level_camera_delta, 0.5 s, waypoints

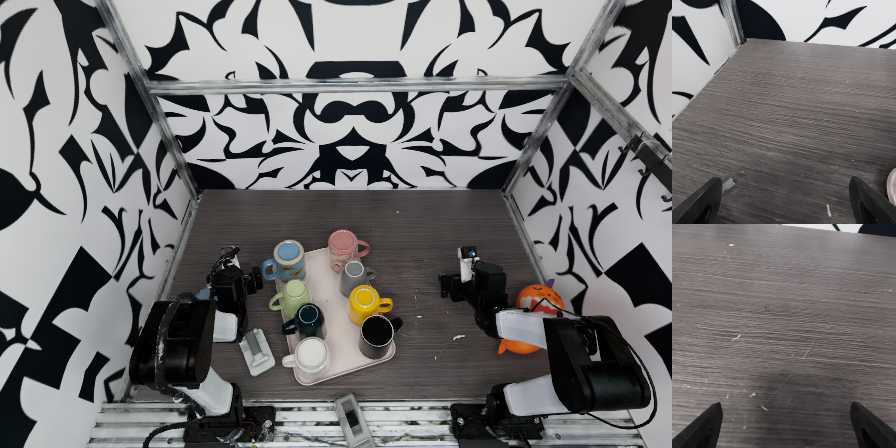R 348 838 481, -4 59 81, 99 -8 11, 94. L -286 828 494, -23 42 88, 97 4 24, 94. Camera 893, 0 78 62, 100 0 0

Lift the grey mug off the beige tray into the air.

R429457506479428482500
